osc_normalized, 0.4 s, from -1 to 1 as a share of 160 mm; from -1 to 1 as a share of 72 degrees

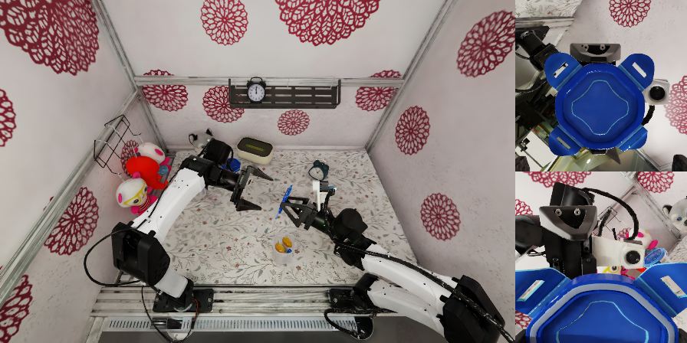R 220 -41 305, 47 87 14, 67 -25 -70, 85. L 239 34 330, -23 -93 -28, 61 -36 71, 93. Camera -130 53 879, 64 0 -77, 0 -100 0

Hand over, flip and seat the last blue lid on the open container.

[0.003, -0.002, 0.000, -0.006, 0.001, -0.001, -0.61, 0.000, 0.000, 0.000, 0.000, 0.000, 0.000, -1.00]
